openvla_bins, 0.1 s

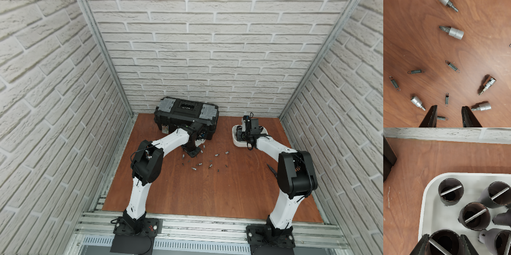R 311 41 960, 1 -7 100, 100 2 -1, 37. L 4 158 918, 10 56 82, 70 55 -46, 25. Camera 870, -1 -64 -77

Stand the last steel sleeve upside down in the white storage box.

128 131 131 128 128 128 0 128 130 129 127 127 127 65
